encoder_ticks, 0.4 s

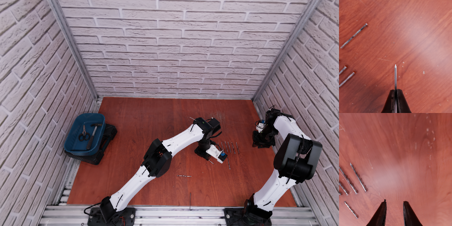R joints -21 108 83 -65 -1 -6, 327 -432 76, -1 1 -100, -27 -96 0, 22. L joints -53 149 143 -78 23 78, 262 -153 58, -26 -31 -91, -74 67 -2, 2. Camera -106 74 887, 63 -2 -78, 0 -100 3
1803,3279,2990,1312,2042,1981,22,1444,3745,3672,1165,2308,2941,2

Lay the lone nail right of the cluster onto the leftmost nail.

1803,3279,2990,1312,2042,1981,22,1444,3757,3661,1168,2311,2947,0
